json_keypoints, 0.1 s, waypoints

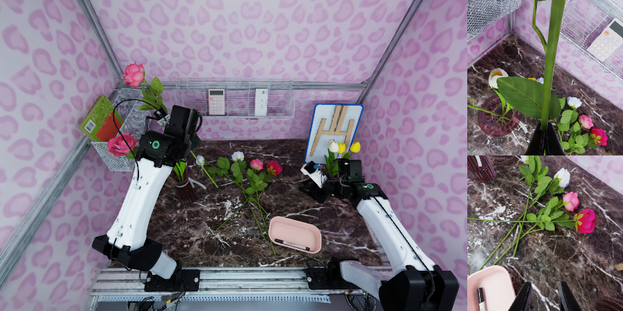R 286 -206 213, 48 58 -66, 76 -65 -1, 26. L 356 239 406, 74 20 -64, 48 -83 30, 4. Camera -103 68 885, 63 0 -77, -1 -100 -1
{"right": {"points": [228.3, -275.8, 291.8, 268.6, -191.3, 213.3, 304.1, -221.2, 213.0]}, "left": {"points": [267.3, 215.2, 483.4, 361.9, 228.9, 409.9, 350.5, 248.6, 402.8]}}

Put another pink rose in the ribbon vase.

{"right": {"points": [227.8, -275.8, 292.0, 268.6, -191.3, 213.6, 304.3, -222.0, 213.2]}, "left": {"points": [275.5, 267.3, 495.3, 381.3, 299.7, 447.9, 372.6, 317.4, 444.8]}}
